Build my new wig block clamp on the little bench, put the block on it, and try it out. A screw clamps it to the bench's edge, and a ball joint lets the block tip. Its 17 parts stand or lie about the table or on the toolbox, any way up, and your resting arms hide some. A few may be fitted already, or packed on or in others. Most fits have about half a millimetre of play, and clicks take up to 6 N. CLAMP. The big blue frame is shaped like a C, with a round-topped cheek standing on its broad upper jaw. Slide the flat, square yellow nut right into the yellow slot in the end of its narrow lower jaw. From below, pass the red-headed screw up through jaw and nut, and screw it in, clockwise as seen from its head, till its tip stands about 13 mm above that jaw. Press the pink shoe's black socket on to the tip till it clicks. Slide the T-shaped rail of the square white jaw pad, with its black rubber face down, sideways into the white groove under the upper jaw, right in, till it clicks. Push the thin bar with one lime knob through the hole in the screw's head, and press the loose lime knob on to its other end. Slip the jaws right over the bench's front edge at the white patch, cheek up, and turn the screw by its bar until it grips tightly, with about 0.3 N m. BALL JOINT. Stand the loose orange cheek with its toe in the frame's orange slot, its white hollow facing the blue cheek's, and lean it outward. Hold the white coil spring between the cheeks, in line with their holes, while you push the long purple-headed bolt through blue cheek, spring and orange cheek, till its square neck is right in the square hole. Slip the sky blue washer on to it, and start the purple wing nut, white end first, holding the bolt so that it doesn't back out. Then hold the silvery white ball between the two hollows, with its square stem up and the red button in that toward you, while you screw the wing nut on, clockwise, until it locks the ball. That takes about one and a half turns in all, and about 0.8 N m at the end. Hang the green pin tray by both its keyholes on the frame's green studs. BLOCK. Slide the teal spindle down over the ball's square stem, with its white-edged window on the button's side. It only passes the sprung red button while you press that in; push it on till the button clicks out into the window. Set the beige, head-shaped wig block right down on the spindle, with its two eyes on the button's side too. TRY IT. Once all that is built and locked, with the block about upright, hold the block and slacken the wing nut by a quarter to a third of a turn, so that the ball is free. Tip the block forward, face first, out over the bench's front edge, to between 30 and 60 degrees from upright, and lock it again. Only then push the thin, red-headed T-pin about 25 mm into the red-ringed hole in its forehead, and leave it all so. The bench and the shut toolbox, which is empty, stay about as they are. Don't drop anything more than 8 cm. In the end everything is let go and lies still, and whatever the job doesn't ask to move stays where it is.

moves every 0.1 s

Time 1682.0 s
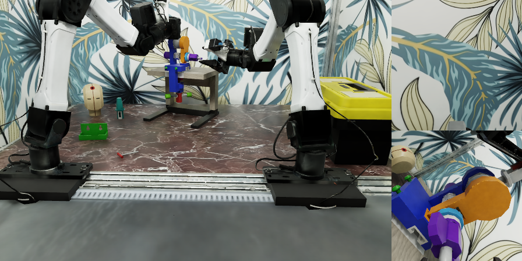C519 R504528532410498544519408535047 L484499543542474587590499456014

R505505496527502485500
R505505496511501493500
R505505496504501496500
R505505496
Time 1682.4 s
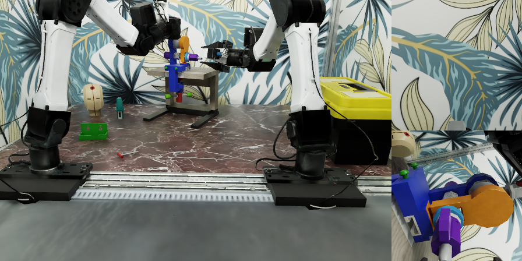C519 R504528532410498544510402516047 L484499543542474587590499456014

R505505496
R504504497497500500500
R502503499496500500500
R501503499497500500500
